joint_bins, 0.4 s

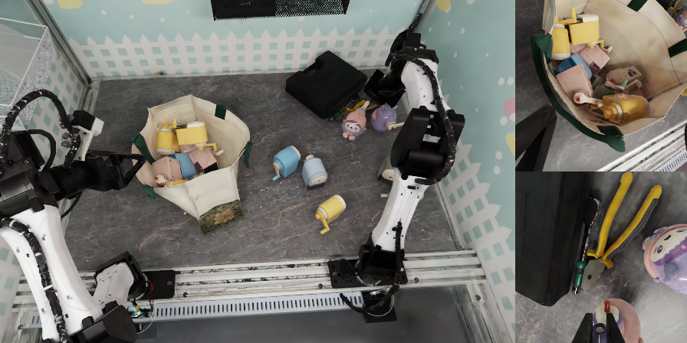R joints -14 124 115 -61 -12 26, 492 -387 130, 37 13 -92, -54 -77 -33, 10. L joints 25 51 70 -76 53 23, 204 257 304, 65 -56 -51, -38 -83 41, 92. Camera -158 1 873, 49 -3 -87, -6 -100 0

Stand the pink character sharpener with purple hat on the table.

126 123 107 148 123 127 0 128 128 128 128 128 128 248
